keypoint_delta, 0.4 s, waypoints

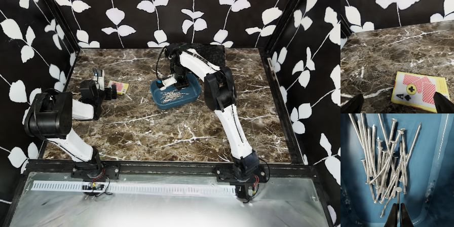R 29 803 611, -3 100 4, -30 -5 95, 2. L -342 761 606, -1 40 92, 99 12 -4, 95. Camera 842, -2 87 50, 100 2 0

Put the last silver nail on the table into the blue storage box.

R501500501510501462488497536 L500500500500499500500500500
